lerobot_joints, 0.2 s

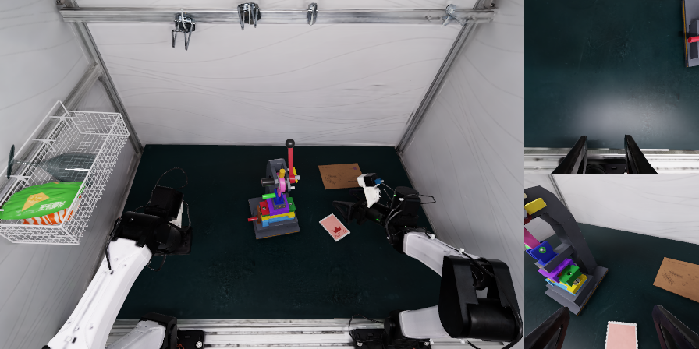R joints -5 81 35 21 -46 -7, 375 -218 160, 69 65 -30, 63 -75 -20, 84. L joints -12 60 60 -70 -4 -12, 215 272 180, 34 0 -94, 1 -100 0, 40. Camera -121 56 877, 64 -1 -77, -1 -100 1
{"right_j1.pos": -5.5, "right_j2.pos": 81.4, "right_j3.pos": 34.6, "right_j4.pos": 21.0, "right_j5.pos": -45.8, "right_j6.pos": -7.3, "right_grip.pos": 90, "left_j1.pos": -12.3, "left_j2.pos": 59.9, "left_j3.pos": 60.0, "left_j4.pos": -70.1, "left_j5.pos": -4.1, "left_j6.pos": -11.9, "left_grip.pos": 43}

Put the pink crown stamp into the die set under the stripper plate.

{"right_j1.pos": -6.9, "right_j2.pos": 78.3, "right_j3.pos": 28.1, "right_j4.pos": 21.6, "right_j5.pos": -43.9, "right_j6.pos": -12.6, "right_grip.pos": 92, "left_j1.pos": -12.3, "left_j2.pos": 59.9, "left_j3.pos": 60.0, "left_j4.pos": -70.1, "left_j5.pos": -4.1, "left_j6.pos": -11.9, "left_grip.pos": 43}
